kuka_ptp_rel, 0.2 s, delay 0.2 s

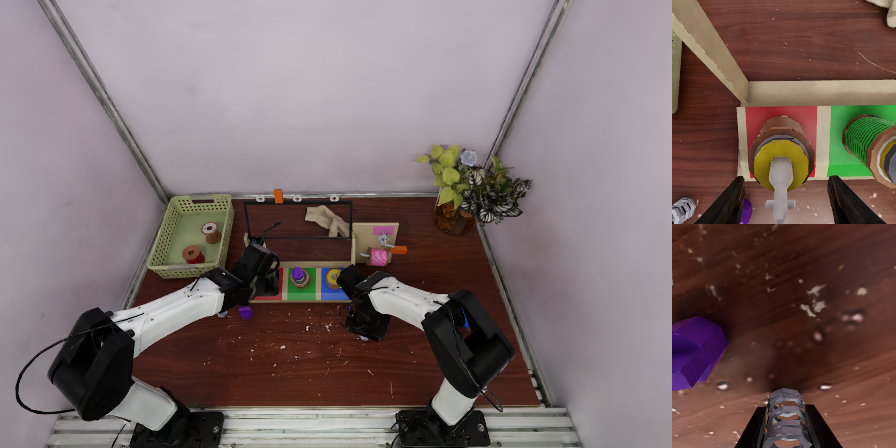R joints 38 96 54 -47 -1 59, 218 -139 29, -1 1 -100, -37 -93 -1, 26. L joints -34 89 56 -25 -19 -28, 342 138 110, 59 -2 -80, -1 -100 1, 59. Camera -112 -68 900, 63 0 -77, -1 -100 -1

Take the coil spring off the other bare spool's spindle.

R: GRIP(0.0)
L: PTP_REL {A1 -0.07, A2 0.09, A3 0.01, A4 0.05, A5 -0.15, A6 -0.08}
L: GRIP(60.4)
